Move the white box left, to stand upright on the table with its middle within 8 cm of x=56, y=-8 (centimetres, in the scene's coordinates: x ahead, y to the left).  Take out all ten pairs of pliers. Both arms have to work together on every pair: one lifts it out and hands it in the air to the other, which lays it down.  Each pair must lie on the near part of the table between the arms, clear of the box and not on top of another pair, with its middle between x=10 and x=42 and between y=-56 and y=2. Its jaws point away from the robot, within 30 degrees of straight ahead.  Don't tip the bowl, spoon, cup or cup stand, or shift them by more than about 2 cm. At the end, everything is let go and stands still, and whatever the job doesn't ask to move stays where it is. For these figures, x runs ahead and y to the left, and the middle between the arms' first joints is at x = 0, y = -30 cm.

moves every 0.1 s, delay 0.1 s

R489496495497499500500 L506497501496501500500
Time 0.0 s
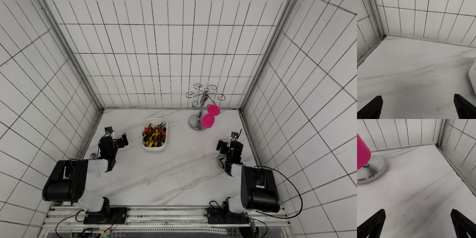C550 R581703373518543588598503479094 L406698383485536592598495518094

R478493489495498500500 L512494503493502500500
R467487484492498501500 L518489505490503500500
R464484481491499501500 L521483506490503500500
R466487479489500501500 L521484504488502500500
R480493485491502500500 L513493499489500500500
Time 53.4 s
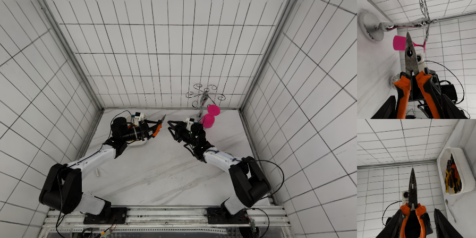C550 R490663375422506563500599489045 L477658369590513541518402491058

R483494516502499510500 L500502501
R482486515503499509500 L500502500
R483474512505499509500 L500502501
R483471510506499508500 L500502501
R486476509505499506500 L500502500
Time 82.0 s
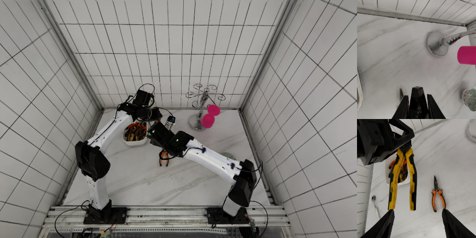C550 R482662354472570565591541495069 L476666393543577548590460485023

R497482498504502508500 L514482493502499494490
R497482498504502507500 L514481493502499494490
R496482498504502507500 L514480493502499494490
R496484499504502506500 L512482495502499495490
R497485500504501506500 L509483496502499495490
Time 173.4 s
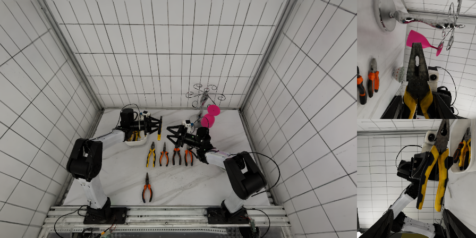C550 R489665364406495533495600499071 L478674385596517520515402513041

R501492502504500505500 L508447489517508489490
R500493501504499504500 L505451491517507492490
R500494500504499503500 L504456491516507493490
R500496500504499502500 L504460491515507494490
R500496500504500501500 L504460491515506495490
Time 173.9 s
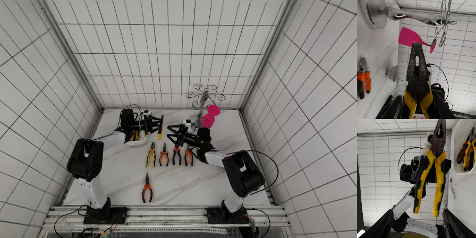C550 R489664365406491533491600500071 L480669383598510518509401511041

R499497500503500501500 L503463492514505495490
R499498500 L502467494513504496490
L502473497511502497490
L501482500507501498490
L500493502503499500490
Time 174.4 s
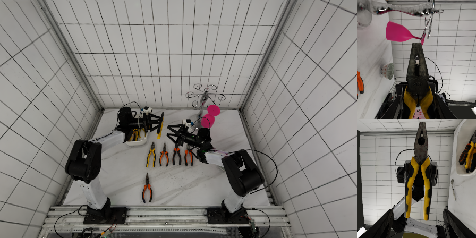C550 R489663365406490533490599502071 L481660381599504514504400498041

L500501503
L500505503
L499505503
L500505503
L499504503
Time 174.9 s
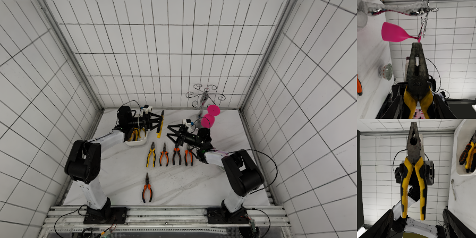C550 R489663365406490533490599502071 L481660381599504514504400498041

L500503502
L500502501
hold
hold
hold
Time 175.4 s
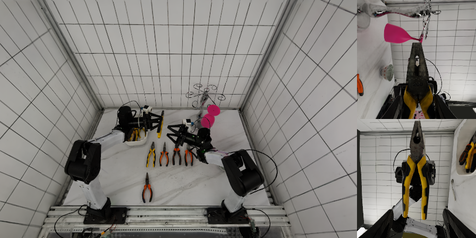C550 R489663365406490533490599502071 L481660382599505515505400499041

hold
R491496505498497497505
R484493508497496494505
R481491511497495493500
R479495508497496494500
R480504504496496495500
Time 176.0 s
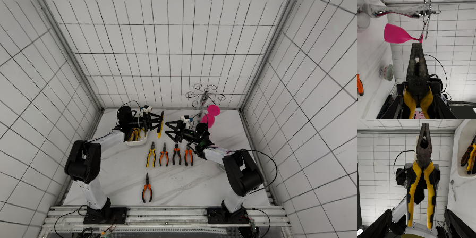C550 R485659369405493530494600503075 L481660382599505515505400499041

R481508503495497496500
R484505503496498497500
R486499503
R490496502
R490496503
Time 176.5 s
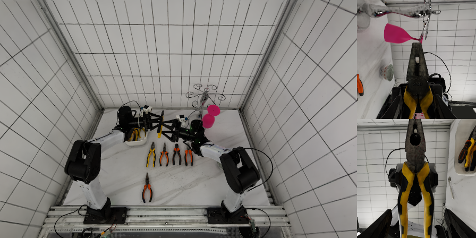C550 R481662369404498527497600498075 L481660382599505515505400499041

R489497504
R488497504
R490497503
R493496503
R495496503
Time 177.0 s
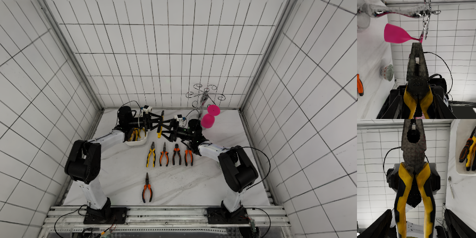C550 R478662369404499527498600498075 L481660382599505515505400499041

R496495503
R496495502
R496495502
R496496502
R497498501
hold
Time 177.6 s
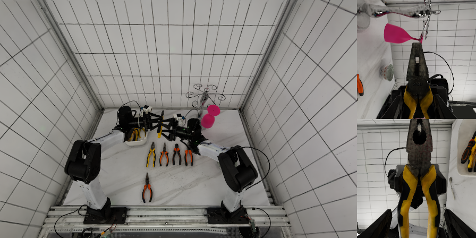C550 R477661370404498527497600498075 L481660382599505515505400498041

hold
hold
hold
hold
R500500500500500500460
R500500500500500500460
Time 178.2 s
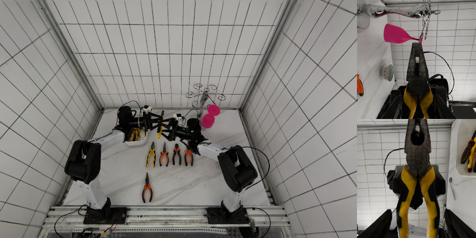C550 R477661370404498527498600498057 L481660382599505515505400498041

R500500500500500500460
R500501500500500500460
R500500500500500500460
R500501500500500500460
hold
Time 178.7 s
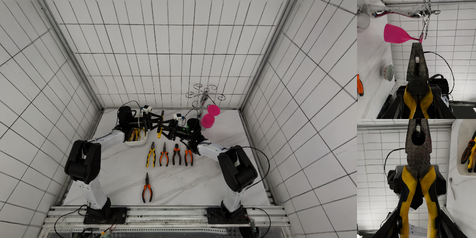C550 R477661370404498527498600498052 L481660382599505515505400498041

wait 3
L500500500500500500516
L500500500500500500516
L500500500500500500515
R501496499
R501496499
R501496499
R514501498501500496490 L490502499
R528506498501500492490 L481501498
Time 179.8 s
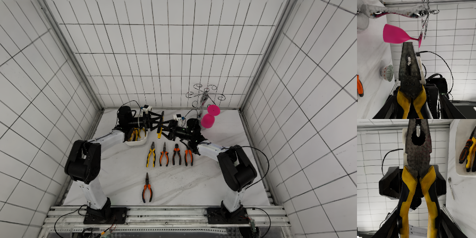C550 R477662370404499527499600497052 L481660382599504515505400497056

R533515493500499485490 L467504497499500505500
R536522491500500480490 L456507498500498509500
R527519491500500483490 L461508500500497509500
R522517485502497481490 L470518502499497515500
R522514482504496480490 L476530504496497521500
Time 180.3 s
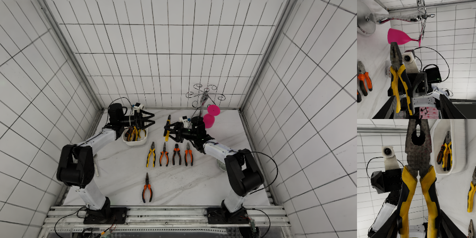C550 R487672369406521528520598492053 L468656382598510518512401491056

R526512482505496477490 L475537505495496526495
R528508484506496476490 L471545504494494529495
R530505488508497475490 L467555504491492530495
R531505489508496475490 L466562503489492531500
R533507488507496475490 L465562504489492532500
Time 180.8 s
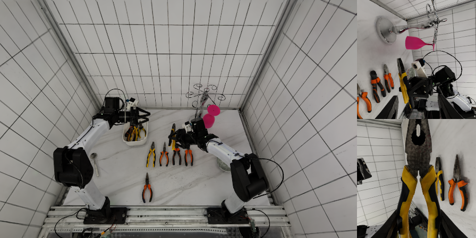C550 R495684362417552522551586491053 L461658384590535526540409486050

R535508489506496475490 L464558504490493532500
R537508489505497475490 L464554504492493532495
R538506490505497475490 L463552504492493532495
R539505491505497475490 L462552504492492532495
R541504493505497475490 L461551504492492532500
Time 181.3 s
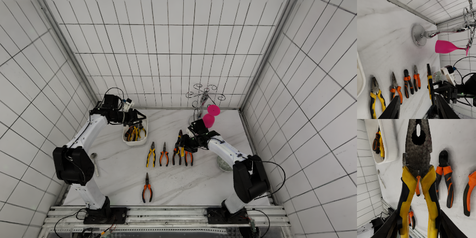C550 R508694357439577519578563494053 L451666388571562535568428490045

R543504494505497475490 L461550504492492533500
R545504494504498475490 L461549504492493533500
R546504495504498474490 L461548504492493533495
R547504495503498474490 L462548502492493532495
R548506495503499474490 L463547501492493532500
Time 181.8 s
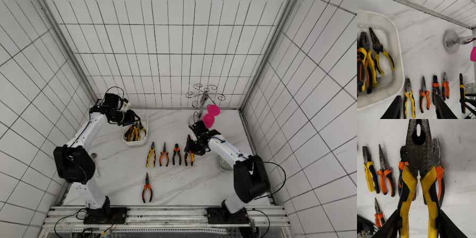C550 R522701354467593517594534499052 L439674391542580543589455497040

R549507495503499474490 L462545501492493533500
R546516494502500476490 L462545500492493532500
R543525492501500477490 L463544500492494530500
R536525491499501481490 L468540498492495526500
R525524496500501488490 L473538497491496521495
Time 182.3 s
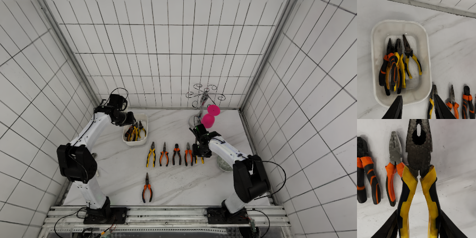C550 R535707352491598517600508502052 L431679394516587547598481503040

R515522502502502494490 L478537495490497517495
R510523503502502497490 L482537494490497514500
R509521502501502498490 L484535493490498512500
R508516503501502498490 L486534492490498510500
R507511503502503499490 L488533492490499509500
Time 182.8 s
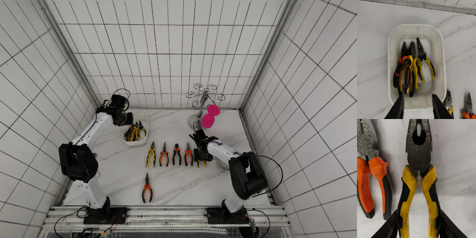C550 R538717351498599517600501504052 L427680395502587549600494507036

R507509502502503499490 L489533491489499508500
R507509500501503499490 L491533491489500507500
R508510499500503499490 L492532491489500506500
R508511499500503498490 L492532491489500506500
R508511499499503498490 L493529490490500505500
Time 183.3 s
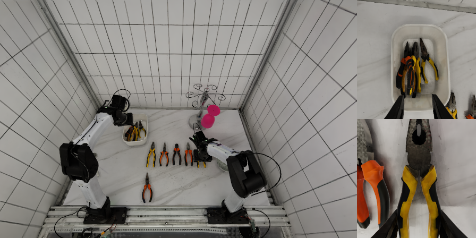C550 R538720352498598519600501504052 L425684396499588547600497507036

R508507499499503499490 L494519491492500504500
R507504499500503499490 L496507493496500502500
R507502498 L498499497
R507502497 L499498499
R507501497499503499490 L500497500
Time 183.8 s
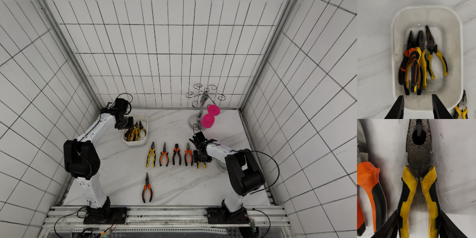C550 R538722352498598519600501504052 L424689393496591540600501507036

R507500497499503499490 L500497501
R507500497 L500497501
R506500497 L500497501
R504499497 L500497501
R501498499 L501497501
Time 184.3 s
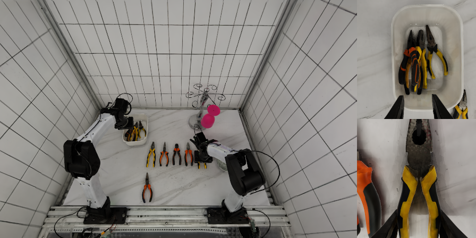C550 R540723352500598518600500502052 L424689393496592540600501507036

R500498499 L501497501
R500498499 L501497501
R500498499 L500497501
R500498500 L500497501
R500498501 L501497501
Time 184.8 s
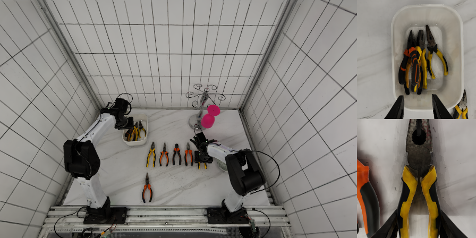C550 R540723351500598518600500501052 L424689393496592540600501507036

R499498501 L501497501
R499498501 L501498501
R499498501 L500497501
L501498501
L501498501
L501498501
R500500501500500500518 L499503502498502500500
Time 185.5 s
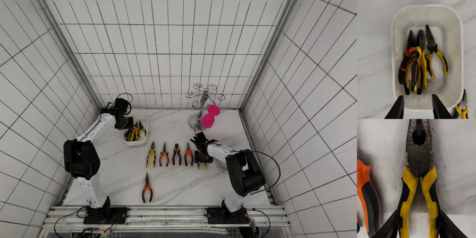C550 R540722351500598518600500501052 L424689393496592540600501507036

R499500501500500500518 L498508503494503500500
R500500501500500500516 L497520505488507500500
L495536505482509500500
R499493500502499501500 L493554501479509501500
R499484500504499501500 L493559497479509501500
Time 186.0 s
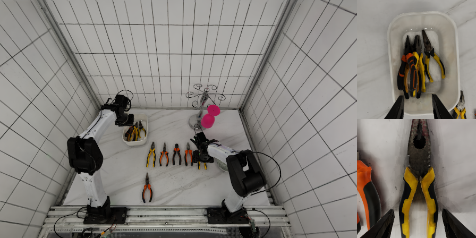C550 R540722352500598519600500501069 L424692398499594534600501501036

R499470500507499503500 L496553495484507501500
R500464498507500503500 L498542497490505500500
R501474496504500501500 L498530498494503500500
R501479495502499501500 L498525499496502500500
R502484494501500500500 L497528498495501500500
